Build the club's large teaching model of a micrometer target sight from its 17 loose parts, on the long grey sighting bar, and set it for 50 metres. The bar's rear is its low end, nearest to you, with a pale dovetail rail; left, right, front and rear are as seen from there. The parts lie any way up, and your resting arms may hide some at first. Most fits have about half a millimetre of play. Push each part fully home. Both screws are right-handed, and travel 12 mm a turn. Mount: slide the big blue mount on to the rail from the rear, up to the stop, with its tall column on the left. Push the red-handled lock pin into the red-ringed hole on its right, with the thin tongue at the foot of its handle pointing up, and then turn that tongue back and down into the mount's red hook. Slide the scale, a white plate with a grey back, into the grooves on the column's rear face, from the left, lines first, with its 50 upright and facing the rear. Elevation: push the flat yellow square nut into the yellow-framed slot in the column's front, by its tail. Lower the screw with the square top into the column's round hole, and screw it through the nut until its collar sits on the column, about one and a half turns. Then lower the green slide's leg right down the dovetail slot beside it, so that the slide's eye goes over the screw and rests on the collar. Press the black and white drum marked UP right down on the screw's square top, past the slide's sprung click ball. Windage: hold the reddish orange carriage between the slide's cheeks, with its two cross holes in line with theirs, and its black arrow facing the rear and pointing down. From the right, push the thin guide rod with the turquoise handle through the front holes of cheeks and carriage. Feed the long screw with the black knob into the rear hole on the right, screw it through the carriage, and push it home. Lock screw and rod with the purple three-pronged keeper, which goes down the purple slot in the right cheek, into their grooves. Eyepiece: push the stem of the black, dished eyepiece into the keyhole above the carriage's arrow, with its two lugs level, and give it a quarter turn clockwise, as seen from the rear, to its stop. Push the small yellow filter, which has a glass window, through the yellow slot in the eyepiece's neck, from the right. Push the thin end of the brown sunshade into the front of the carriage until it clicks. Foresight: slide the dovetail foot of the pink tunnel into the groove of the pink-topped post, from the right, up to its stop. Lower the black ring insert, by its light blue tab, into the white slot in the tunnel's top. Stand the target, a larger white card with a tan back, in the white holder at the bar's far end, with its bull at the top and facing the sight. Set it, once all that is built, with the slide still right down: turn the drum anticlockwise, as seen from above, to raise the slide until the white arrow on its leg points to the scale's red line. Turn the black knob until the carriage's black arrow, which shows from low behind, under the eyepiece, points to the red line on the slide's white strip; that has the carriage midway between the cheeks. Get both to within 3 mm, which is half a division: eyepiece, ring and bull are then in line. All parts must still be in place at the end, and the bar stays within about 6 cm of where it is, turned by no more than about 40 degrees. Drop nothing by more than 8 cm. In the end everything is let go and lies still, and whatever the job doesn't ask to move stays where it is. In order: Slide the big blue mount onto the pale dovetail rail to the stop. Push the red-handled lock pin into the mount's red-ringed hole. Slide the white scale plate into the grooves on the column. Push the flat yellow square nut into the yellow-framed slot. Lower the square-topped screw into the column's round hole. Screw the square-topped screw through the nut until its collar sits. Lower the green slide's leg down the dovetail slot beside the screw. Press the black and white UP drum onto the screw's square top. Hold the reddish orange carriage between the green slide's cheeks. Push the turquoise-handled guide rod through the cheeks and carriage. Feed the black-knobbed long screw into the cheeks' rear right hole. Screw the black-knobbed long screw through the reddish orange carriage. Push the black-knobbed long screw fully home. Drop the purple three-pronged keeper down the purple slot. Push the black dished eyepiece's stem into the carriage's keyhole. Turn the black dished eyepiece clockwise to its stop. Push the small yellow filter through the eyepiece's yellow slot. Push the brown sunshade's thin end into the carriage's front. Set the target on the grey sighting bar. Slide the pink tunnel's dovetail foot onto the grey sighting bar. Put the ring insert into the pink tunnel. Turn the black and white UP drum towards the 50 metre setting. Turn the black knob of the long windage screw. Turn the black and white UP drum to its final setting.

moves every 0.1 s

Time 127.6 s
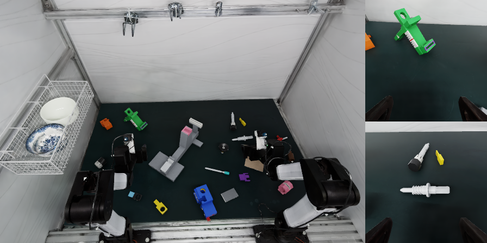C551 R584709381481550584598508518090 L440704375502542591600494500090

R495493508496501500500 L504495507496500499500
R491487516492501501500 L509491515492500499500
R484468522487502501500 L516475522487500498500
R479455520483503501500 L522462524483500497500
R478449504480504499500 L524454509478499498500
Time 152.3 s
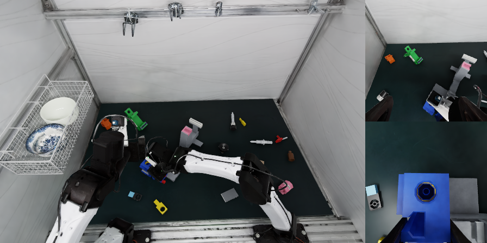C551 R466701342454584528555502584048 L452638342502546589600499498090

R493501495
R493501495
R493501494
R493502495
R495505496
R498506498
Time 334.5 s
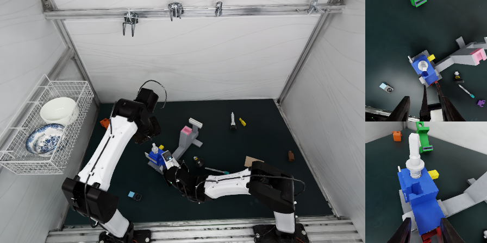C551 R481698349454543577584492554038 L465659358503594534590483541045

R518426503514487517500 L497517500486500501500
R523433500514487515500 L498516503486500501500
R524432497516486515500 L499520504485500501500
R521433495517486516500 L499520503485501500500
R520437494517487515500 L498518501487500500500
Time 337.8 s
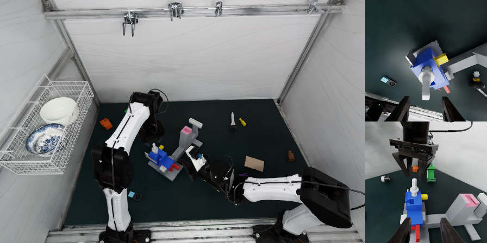C551 R498673344428515568567491574038 L466681363501600498590500543045

L499508500
L500504501503500499500
L500502501504500499500
L500502500503500499500
L500501500504500499500
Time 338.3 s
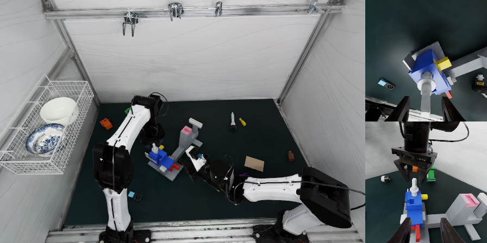C551 R498673344428515568567491574038 L466685363502600497590500543045

L500501500504500499500
L500500499503500499500
L500497500503500499500
L500495500503500499500
L500495499503500499500
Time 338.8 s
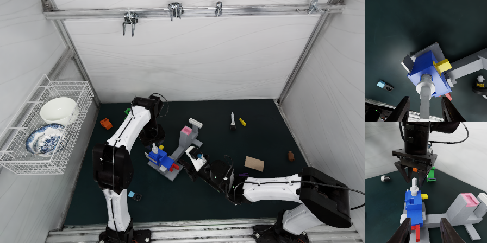C551 R498673344428515568567491574038 L466686363502600498590499543045

L500495499503500499500
L500495499503500499500
L500495499
L500497499
hold
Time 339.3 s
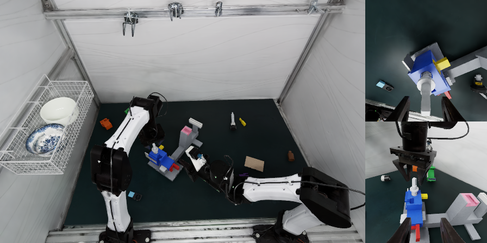C551 R498674344428515568567491574038 L466685363503600500590498543045

hold
hold
hold
L500500500500500500460
L500500500500500500460
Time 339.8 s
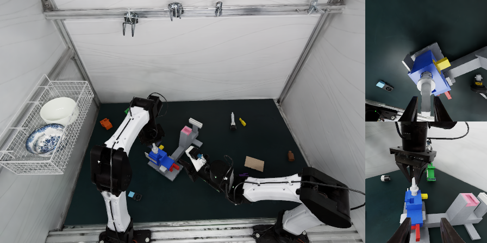C551 R498674344428515568567491574038 L466685363503600500590497543024

L500500500500500500477
L499501500500500501491
L499500500499500501491
L499500499499500500491
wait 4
L500500501500512500491
L500501501501525501491
L500501501501545501491
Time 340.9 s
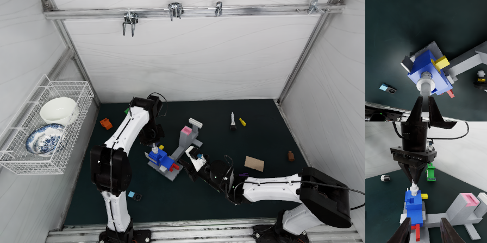C551 R498674344428515568567491574038 L466685363503600500595497531011

L500501501502560501491
L500502501502571501491
L500502501502576501491
L500503501502579501491
L500503500502581501491
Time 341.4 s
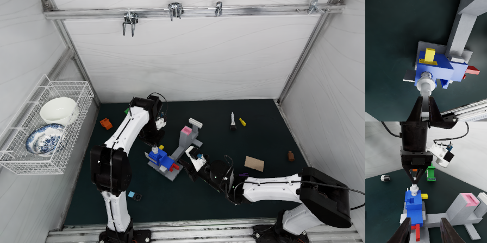C551 R498674344428515568567491574038 L466685363503600500586497449011

L500503500502582501491
L500504500502582501491
L500504500502582502491
L500504500502582502491
L500504500502581502491
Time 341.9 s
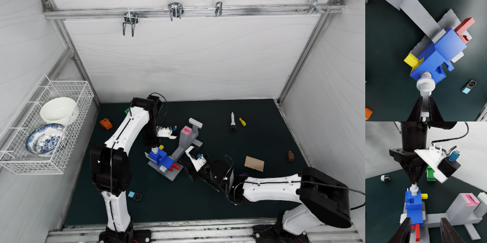C551 R498674344428515568567491574038 L466685364502600499506499400011

L500504500502580501491
L500504500502567501491
L500504500502555501491
L500503500501535501520
L500502500501521501520
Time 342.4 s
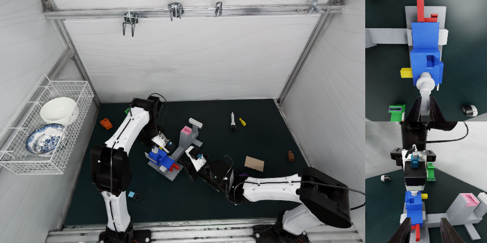C551 R498674344428515568567491574038 L466686364501600499441500419021

L500502500500511500516
L501502500500506500500
L501501499
L501501499
L501501499
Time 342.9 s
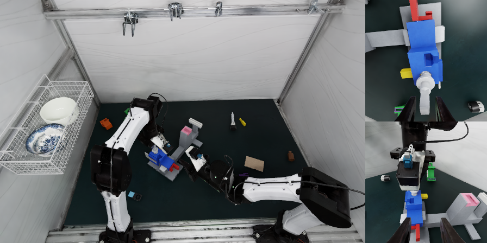C551 R498674344428515568567491574038 L465686364501600499435500424029

L501501499
L501501499
L501501499
L501501499
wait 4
L501500500500486499500
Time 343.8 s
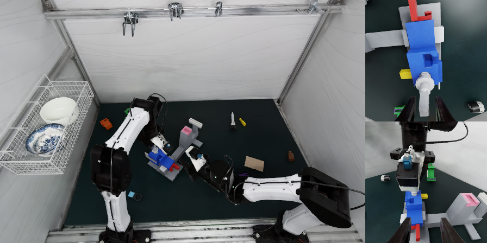C551 R498674344428515568567491574038 L465686364501600499436500424029

L502500499499473499500
L502500499499453499500
L502499500499437499500
L501499500498426498500
L501499500498420498500
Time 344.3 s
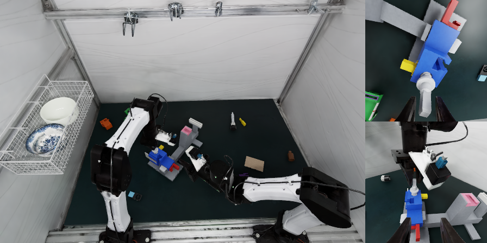C551 R498674344428515568567491574038 L465686364501600499491499400029

L501499500498418498500
L502499499498416498500
L502499499498415498500
L502499499498415499500
L502498500498415499500
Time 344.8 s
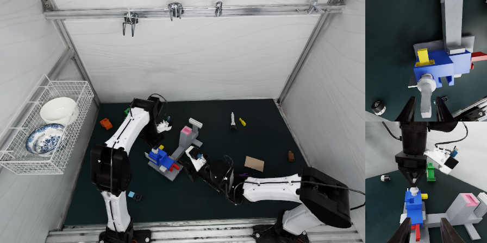C551 R498674344428515568567491574038 L465686363502600500578498438029

L501498500498415499500
L501498501498414499500
L501498501498414499500
L501498501499416500500
L500498502499417500500
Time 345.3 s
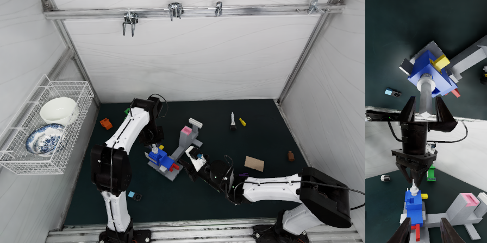C551 R498674344428515568567491574038 L466686363503600500594497533029

L499498502499430500500
L499498502499442500500
L499498502500462501500
L499498502501478501500
L499498502501488501471
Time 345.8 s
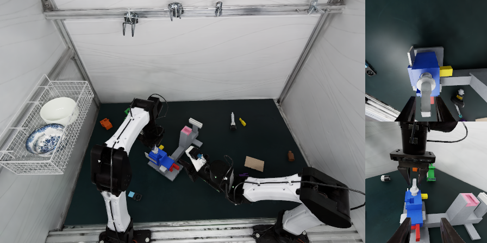C551 R498674344428515568567491574038 L466686363503600500563498577029

L498498502501494502471
L498498502501496502490
L498498502501498502491
L498498502501499502491
L498498502501500502491
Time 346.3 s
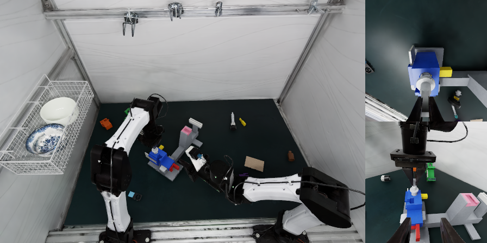C551 R498674344428515568567491574038 L467686363504600500559498581011

L498499502501513502491
L498499502502526502491
L498500502502547502491
L498500502503563502491
L498501502503575502491
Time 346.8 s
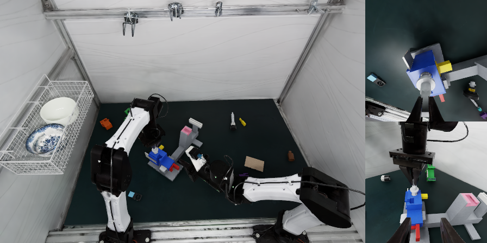C551 R498674344428515568567491574038 L466686362503600500581497558011

L498501503503581501491
L498501502503584501491
L499502502503586501491
L499502502503587501491
L500502502503587501491
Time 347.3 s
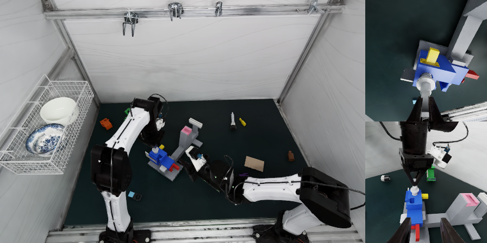C551 R498674344428515568567491574038 L466686363503600499590497457011

L500502502503587500491
L501502502502587500491
L501502501502587500491
L501502501502587500491
L501503501502586500491
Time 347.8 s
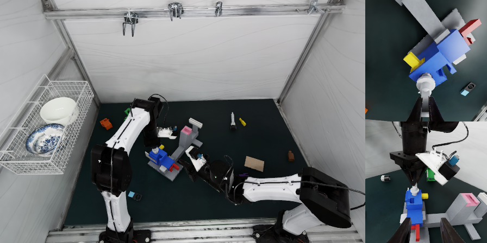C551 R498674344428515568567491574038 L465687364501600499512499401011

L501502501502585500491
L501502500501572499491
L501502499501559499491
L501502499500539499520
L502502498500524499520
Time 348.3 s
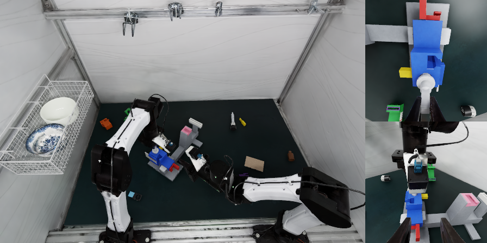C551 R498674344428515568567491574038 L466687364500600500443500418021

L502501498499514499516
L502501498499508498500
L502501498499505498500
L503501498499504498500
L503501498499502498500
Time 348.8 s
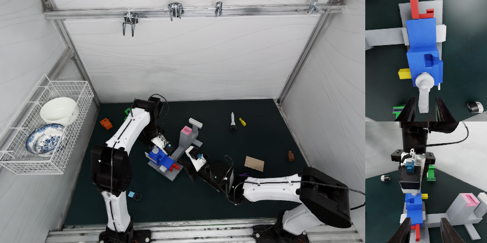C551 R498674344428515568567491574038 L465687364499600500436499423029

L502501498
L502501498
L502501498
L502501498
hold
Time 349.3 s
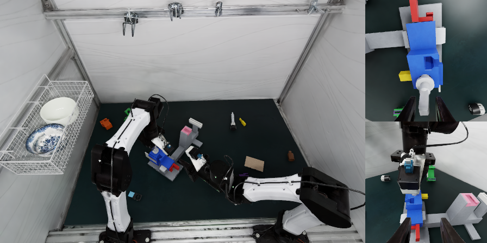C551 R498674344428515568567491574038 L466687364501600499435500424029

hold
hold
hold
L500499501500487500500
L500499501500474499500
L500499501499454499500
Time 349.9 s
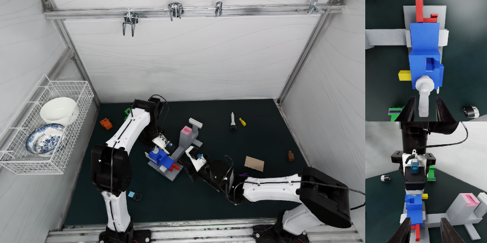C551 R498674344428515568567491574038 L466688364501600498446499416029

L500499501499439499500
L501499501499428499500
L501499501498422499500
L500499501498419499500
L500499501498418499500
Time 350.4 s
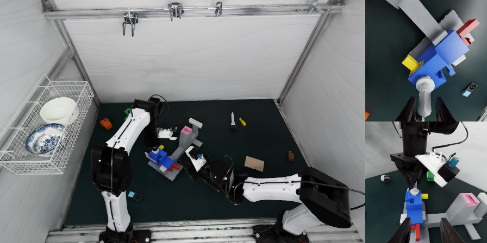C551 R498674344428515568567491574038 L466688364503600499527498404029

L501499501498417499500
L501499501498417500500
L500499501498416500500
L499499502498416500500
L499499502498416500500
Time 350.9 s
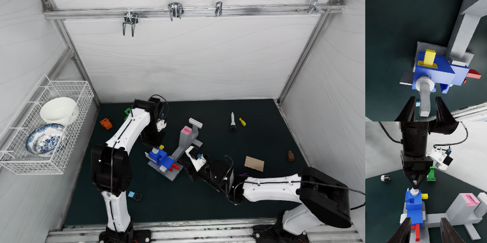C551 R498674344428515568567491574038 L466688363503600499592497461029

L499499502498416500500
L499498503498417501500
L499498503498419501500
L498499503499432501500
L498499504500444502500
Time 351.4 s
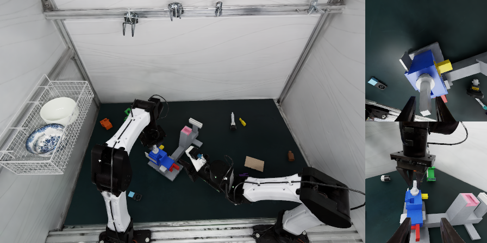C551 R498674344428515568567491574038 L467688362504600500585497552029

L497498504500463502500
L497498504501478502500
L497498504501488502471
L497499504501494502471
L497499504502496502489
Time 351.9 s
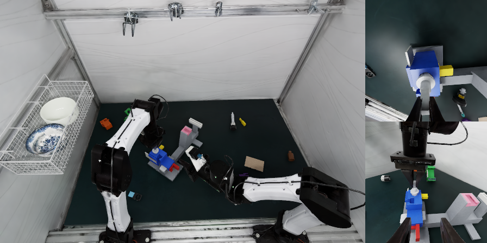C551 R498674344428515568567491574038 L467688362504600499566498575012

L497498504502498502490
L497498504502499502490
L497499504502512502490
L498499504502525502490
L498499504503546502490
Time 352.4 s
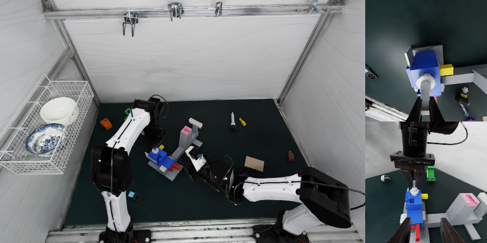C551 R498674344428515568567491574038 L467687362504600499573498568012

L498500504504562502490
L498501504504573502490
L498502504504579502490
L498502504504582502490
L499502504504584501490
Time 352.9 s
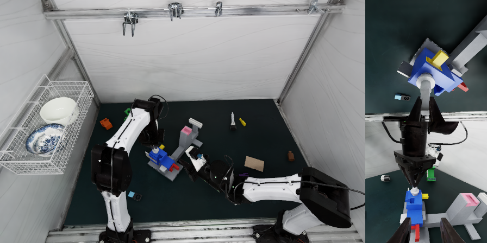C551 R498674344428515568567491574038 L466687362503600498600497492012

L500503504504585501490
L501503504504586500490
L502503504503586500490
L502502504503586500490
L503502503502586499490
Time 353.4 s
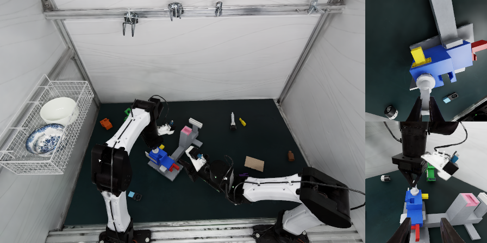C551 R498674344428515568567491574038 L465688363500600498548498412012

L504503502502586499490
L504502502501585499490
L505502501501584498490
L505502500501571498490
L505502499500559498490
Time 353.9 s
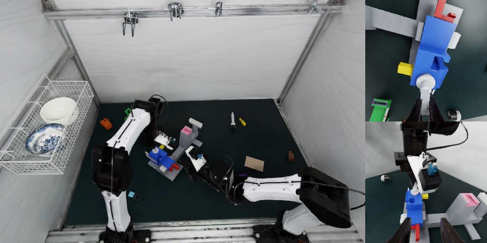C551 R498674344428515568567491574038 L465688365499600500459499409012

L505502498499539498519
L504501497499524498519
L504501497499514498515
L504501497499508498500
L504501497498505498500
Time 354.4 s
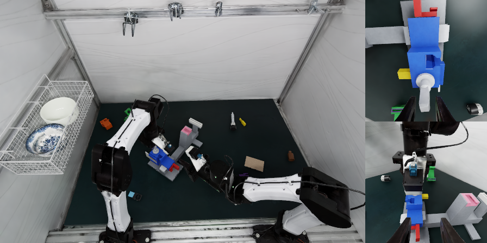C551 R498674344428515568567491574038 L465688365499600500438500421029

L504501497498504498500
L504501497498503498500
L503501497499502498500
L502501497
L502501498
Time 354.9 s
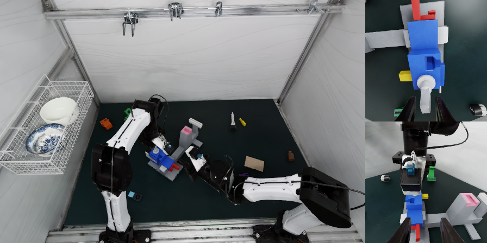C551 R498674344428515568567491574038 L466688365501600500436500424029

L501501498
L500501498
L500501498
hold
hold
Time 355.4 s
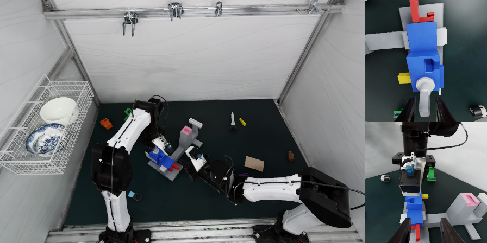C551 R498674344428515568567491574038 L466689364501600499435500424029

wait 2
L499499501500488500500
L500499501500477500500
L500499501499458499500
L500499501499445499500
L500499501499434499500
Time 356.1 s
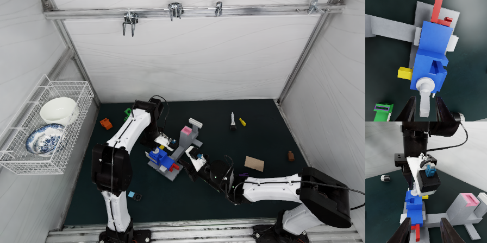C551 R498674344428515568567491574038 L466689364502600499468499405029

L500499501498428499500
L500499501498425499500
L500499501498424499500
L500499502498425499500
L500498502499427499500
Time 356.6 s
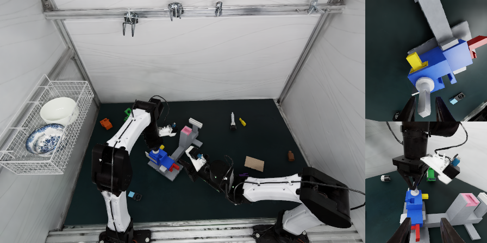C551 R498674344428515568567491574038 L466689364503600499552498414029

L500498502499439500500
L500499503499450500500
L500499503500467500500
L500498503501480500500
L499498504501489500472
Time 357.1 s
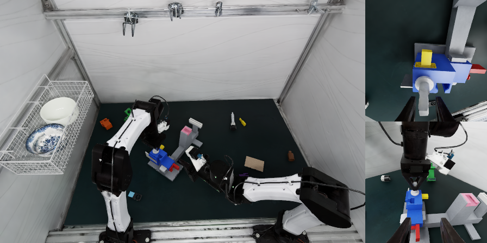C551 R498674344428515568567491574038 L466689363503600499586497448020

L499499504501494501472
L499499504501497501489
L500498504501498500491
L500498504501499500491
L500499504501499500491
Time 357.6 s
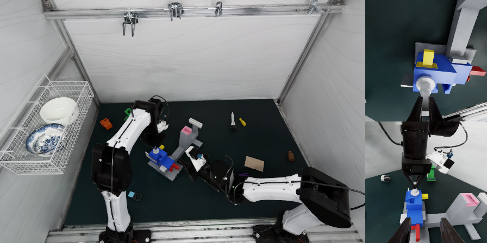C551 R498674344428515568567491574038 L466689363503600499588497452011

L500499503501512500491
L500500503502524500491
L500501503502545500491
L500501503502560501491
L500501502502571501491
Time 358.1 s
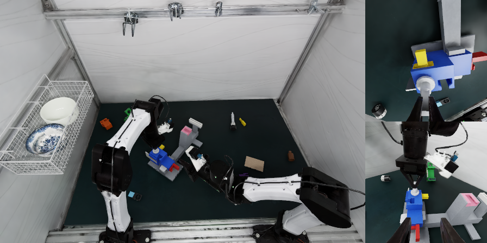C551 R498674344428515568567491574038 L466689363502600499563498422011

L501502502503577500491
L501502503503578500491
L501502502502578500491
L501502501501567500491
L502502501501556500491
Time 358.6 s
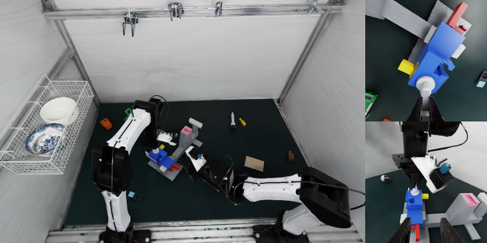C551 R498674344428515568567491574038 L466689364501600499483499401011

L502502501501537499520
L502502501501523499520
L501502500500513499516
L501502500500508499500
L501502499499505499500
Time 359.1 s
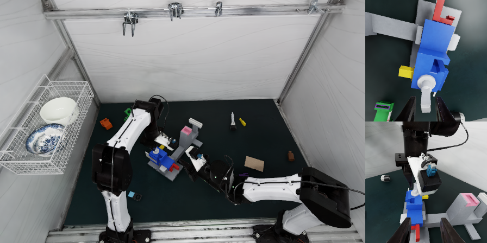C551 R498674344428515568567491574038 L466689365501600499461500408029

L501502499499503499500
L501502499
hold
hold
hold
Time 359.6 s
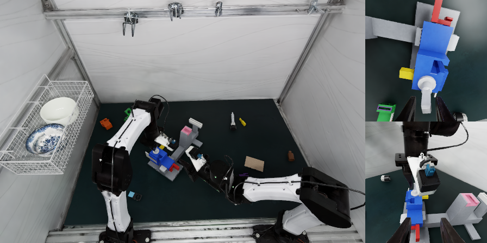C551 R498674344428515568567491574038 L467689365502600499458500409029

hold
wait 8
L500501499500500501512
L499501500500500501512
L499501500500500500506
hold
